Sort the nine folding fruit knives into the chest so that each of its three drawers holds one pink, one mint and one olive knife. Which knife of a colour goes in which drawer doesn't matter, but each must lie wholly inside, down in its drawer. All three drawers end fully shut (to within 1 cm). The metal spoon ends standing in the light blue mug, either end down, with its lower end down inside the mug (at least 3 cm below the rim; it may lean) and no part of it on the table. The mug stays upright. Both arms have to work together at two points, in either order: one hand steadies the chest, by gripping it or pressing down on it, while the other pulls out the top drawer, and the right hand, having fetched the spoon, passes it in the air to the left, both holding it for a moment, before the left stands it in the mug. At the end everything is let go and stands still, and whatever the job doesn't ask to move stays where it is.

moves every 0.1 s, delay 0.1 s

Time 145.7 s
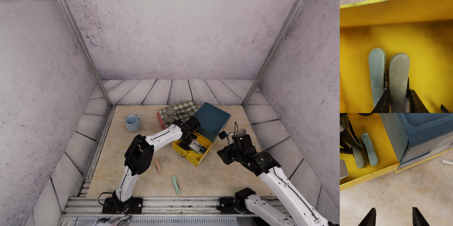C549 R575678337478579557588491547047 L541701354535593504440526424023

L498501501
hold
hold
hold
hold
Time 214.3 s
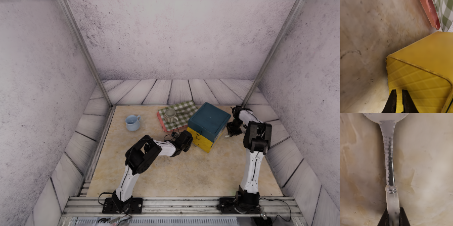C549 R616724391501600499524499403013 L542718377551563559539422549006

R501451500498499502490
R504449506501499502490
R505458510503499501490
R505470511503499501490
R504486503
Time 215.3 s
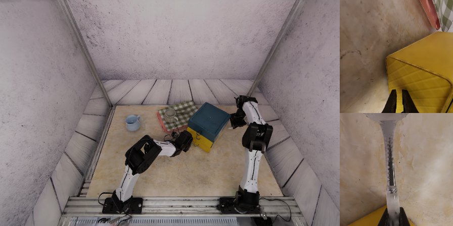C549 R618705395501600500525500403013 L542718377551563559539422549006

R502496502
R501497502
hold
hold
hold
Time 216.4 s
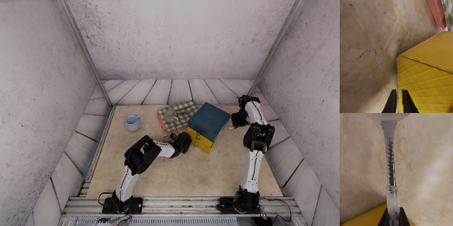C549 R620703394497600502529503404013 L538720374550566556543425550009

R512399481526485496490 L453433472499524504520
R504393483529482494490 L455424479501527502512
R483409489527478493490 L462428483504529501509
R466426496524475493490 L467434484504530501500
R443452504518472495490 L473430485507530499500
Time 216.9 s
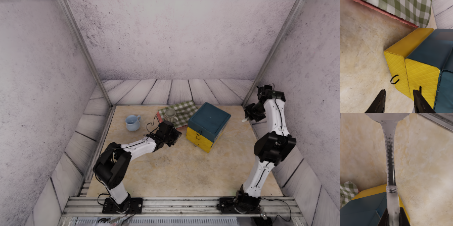C549 R624668387500595530546527415013 L519692373560563549552423536033

R424467512515468497490 L476424484510530497500
R412479515513467498490 L474420478513528496500
R410484514512468499490 L474418474515527495500
R412484508512469500490 L474425471515523495500
R413481503513470501490 L476431471515519495500
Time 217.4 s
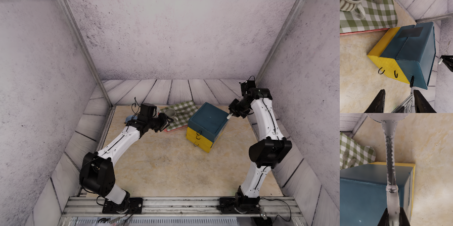C549 R594661389488592538575533443013 L506662377574552543554416507034

R414481497513471501490 L482447472512515496500
R413481491513471502490 L488458474509512497500
R414480485513471503490 L496473477505509498500
R415478480513471504490 L500484479502507498500
R417478474513471504490 L502489481501506499500
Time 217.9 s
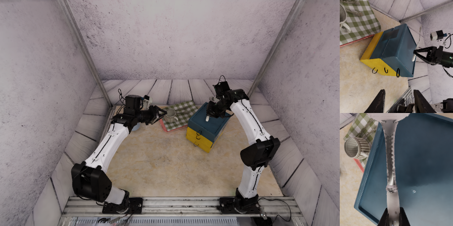C549 R559661385473590535591535479013 L499645375580543542551415490034

R418478470513471505490 L502490483501505499500
R420478464513471506490 L502490484501505499500
R422478460512472507490 L502489484501504498500
R431478458511474507490 L502490486501504498500
R439478459511477507490 L501492490
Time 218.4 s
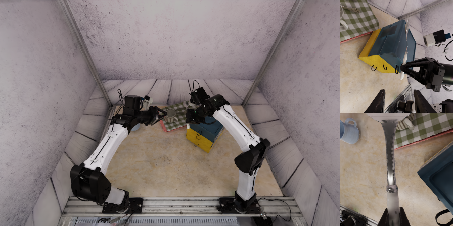C549 R527660371460588527591537516013 L499644372581542540550414487034

R454479467509482507490 L501498496
R466479473508486507490 L501503500
R480480485507492507490 L501503502
R488480494507496507490 L500502502
R493480498507498507490 L500502502
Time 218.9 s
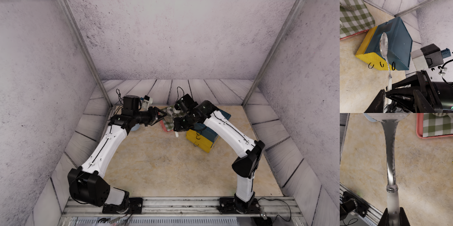C549 R513660359454586520586537536013 L499642369583541538549414486034

R494480499506498507490 L500502502
R495480499506498507490 L500502502
R495480499506498507490 L500502502
R496482499506499506490 L500502502
R496488500504499504490 L500502502
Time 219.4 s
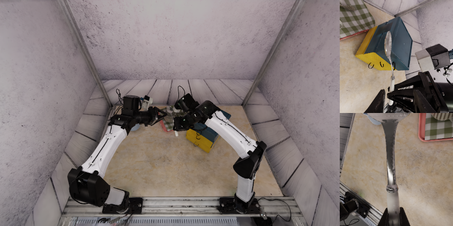C549 R512657359451584522584539537013 L499642369583541538549414486034

R497495501 L500502502
R497502501 L500501502
R497504500
R498504500
R498504500
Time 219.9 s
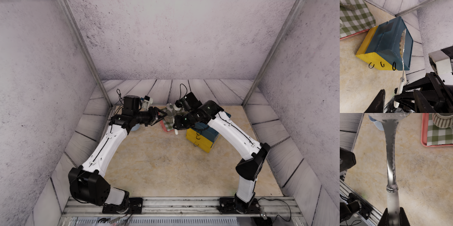C549 R512654359448582525583541539013 L499643370583541538549414486034

R499504501
R499504501
R499504501
R499504501
R499503501
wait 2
R501498500
R501498500
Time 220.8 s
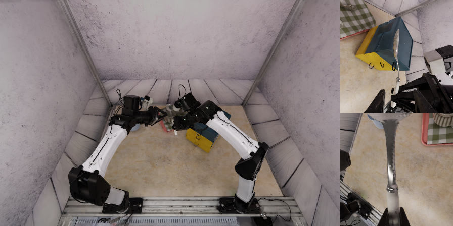C549 R511655359449582524583540539013 L499643370583541538549414486034

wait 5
L512503510501498500500
L524507520502496499500
L531513520501498500500
L536518512498501500500
L524513506
L513505503
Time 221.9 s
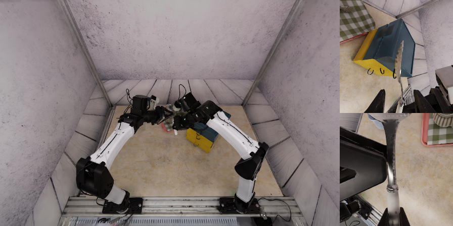C549 R511655359449582524583540539013 L508648375582542539550415486034

L505499501
L504498499
L504499498
L504500498
L503500497499500499466
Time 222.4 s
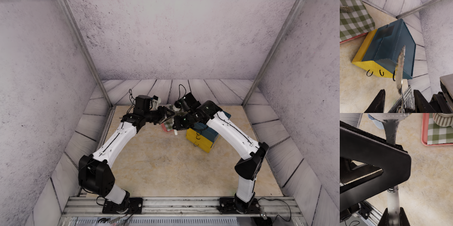C549 R511655359449582524583540539013 L510648376582542539550414486034

L502500498499500499466
L501501498500500500485
L500502499
L500501499
L500501499
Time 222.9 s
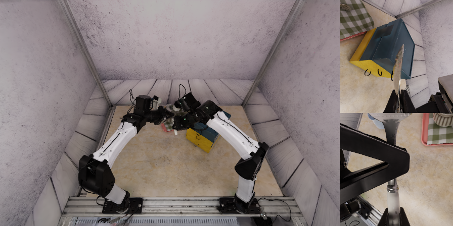C549 R511655359449582524583540539013 L510648376582541539549414488004

L500501499
hold
L500502499
L500501498
L500501498
L500501498
L500501498
L500502498
L500501498
L500502499
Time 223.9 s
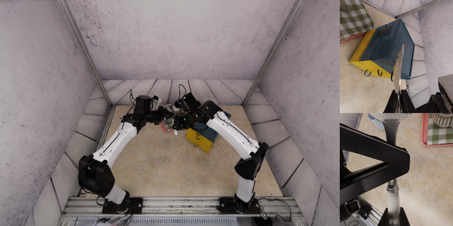C549 R511655359449582524583540540013 L510648376582541540549414487004

L500502499
L500502499
L500502499
hold
L500502500
L500502500
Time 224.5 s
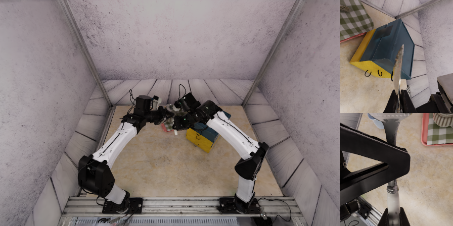C549 R511655359449582524583540540013 L510648376582541540549414486004

L500502500
L499502500
L500502500
L499502500
L499502500
L499502500
L500502500
L500502500
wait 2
R499499500500500501523
R499499500500500501523
R499499500501500500519
L500495502498498497497
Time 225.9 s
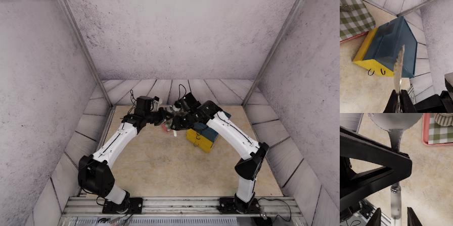C549 R511654359448582524582541539034 L510650375582543538552416485004

R501503501 L500492504498498496497
R502503501 L501492504499498496497
R513495493498499496500 L501492503499498496497
R524488485495499494500 L501492503500499496497
R534475477495499495500 L500493503
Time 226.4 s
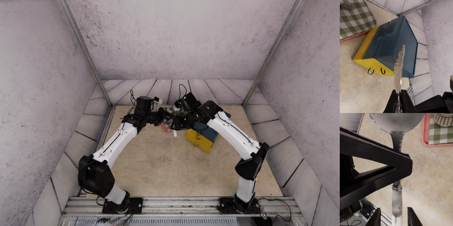C549 R512652357448582523583541539035 L510649375582543539551415487004

R541468472496500496500 L500495502
R544474466495501496500 L490500518509496504497
R544479461495500496500 L479503536518491510497
R535488466495500496500 L462511555524485516497
R527497474495500496500 L449518566526481520497
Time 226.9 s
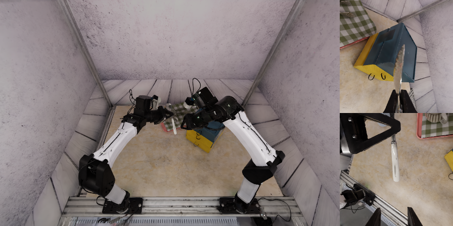C549 R525639348448582525583541538035 L508649380579541545553417483003

R516508485494499495500 L439522567526479523497
R509514493494499494500 L434524564524478526497
R505515497495499495500 L429525559522478528497
R503513498495499496500 L425523555521478529497
R503513499495499496500 L420522549519478530497
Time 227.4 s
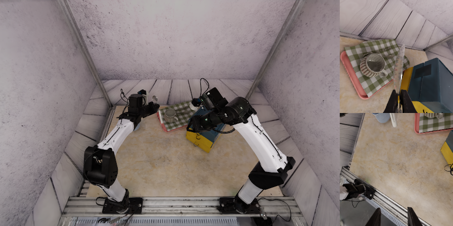C549 R529636343449583524583540537035 L485657404553542573576438480003

R502511499496499497500 L418522544517477531497
R501510499496500497500 L416521538514477532497
R500509500497500497500 L414520532512477532497
R499507500498500498500 L420520524508479529497
R499505501 L426520517505481526497
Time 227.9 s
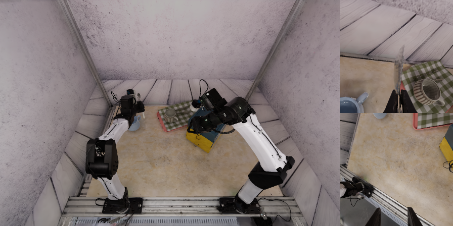C549 R530638343451585522584539537035 L456665419518540590595468495003

R499503501 L443518510502485520497
L456516506501489516497
L473512502500493511497
L483508501500496508497
L490507500499497506497
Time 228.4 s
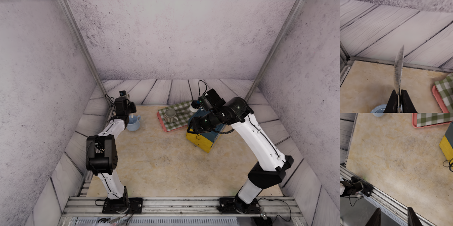C549 R530639343452585521585539536035 L439670422497538592599485509003

L492507500499498505497
L492508499498498504497
L492508499498498504497
L493508499498498503497
L495506499499498502497
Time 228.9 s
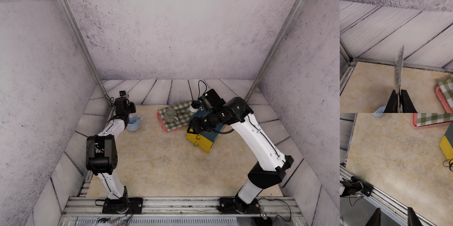C549 R530640343452585521585539536035 L437670423495538592599488510003

L497504499
hold
hold
L500498501
hold
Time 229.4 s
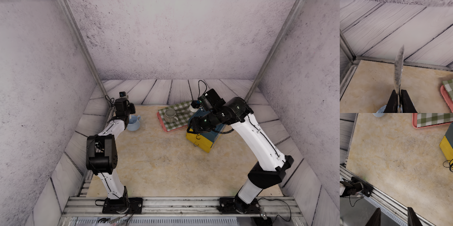C549 R530639343452585521585539536035 L436672422493539592599490511003

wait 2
L501506502503501500497
L501513504505501500497
L501527502504501500497
L501536501
L501538500
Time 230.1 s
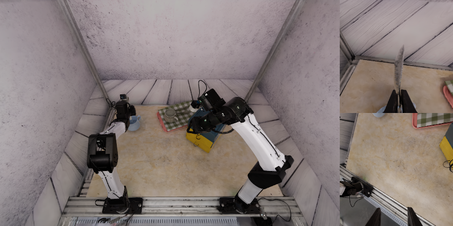C549 R530639343452585521585539536035 L436678422493537593599490511003

L501536500503500500497
L501533499502500500497
L502531497500501500497
L501517499
L501504500
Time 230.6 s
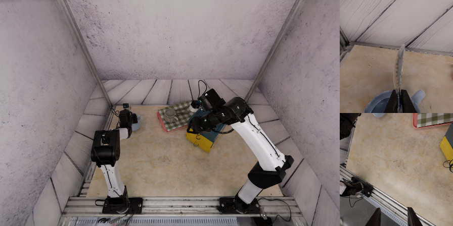C549 R530639343452585521585539536035 L436696421493540591599490511003

L501496501
L501495501
L502497500
L502498500
hold
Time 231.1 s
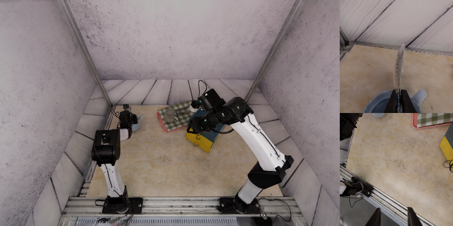C549 R530639343452585521585539536035 L436697421493539592599490511003

hold
L501499499500500500540
L501499499500500500540
L501499499500500500533
L501500499500500500508
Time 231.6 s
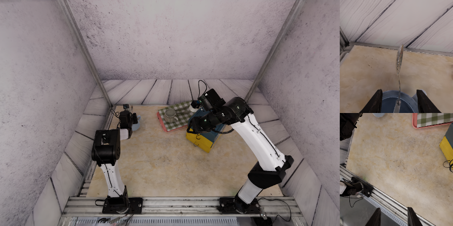C549 R530639343452585521585539536035 L436696421493538592599491511043

hold
hold
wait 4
L501494488
L502489476
L503481460
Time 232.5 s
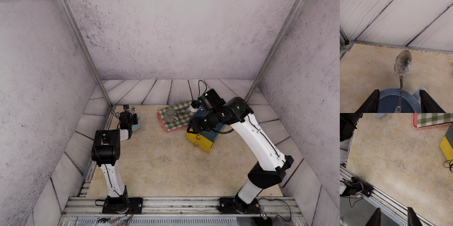C549 R530639343452585521585539536035 L436698419493540591599491511049

L503471453
L503471450
L503477450
L502488459
L502496468499500500500
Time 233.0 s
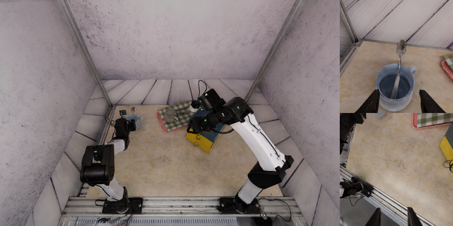C549 R530639343452585521585539536035 L437687399493536593599490511049

L501502482
L501505491
L500504497
L500502499
L500502499
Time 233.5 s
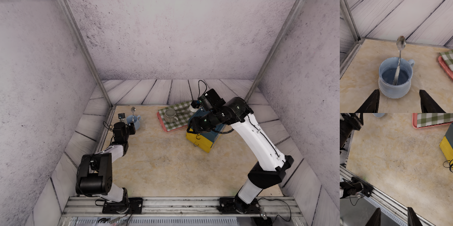C549 R530639343452585521585539536035 L437686393493536593599490511049

L500502499
L500502499
hold
hold
hold
hold
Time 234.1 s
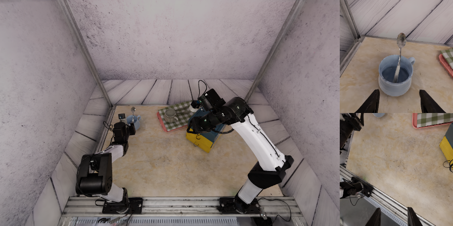C549 R530639343452585521585539536035 L437687393493538592599490511049

L500498501
hold
hold
hold
hold
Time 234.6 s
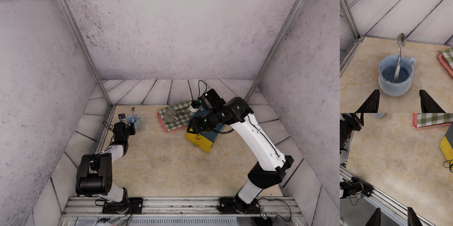C549 R530639343452585521585539536035 L437687393493538592599490511049

hold
hold
hold
hold
hold
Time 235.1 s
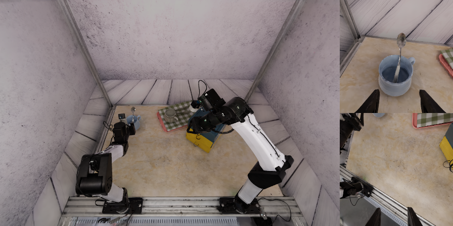C549 R530639343452585521585539536035 L437687393493538592599490511049

hold
hold
hold
hold
hold
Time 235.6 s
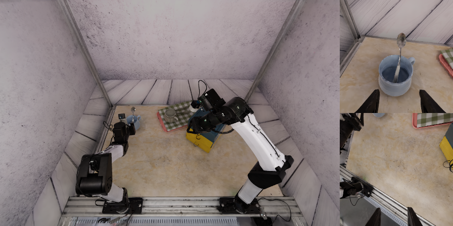C549 R530639343452585521585539536035 L437687393493538592599490511049

done
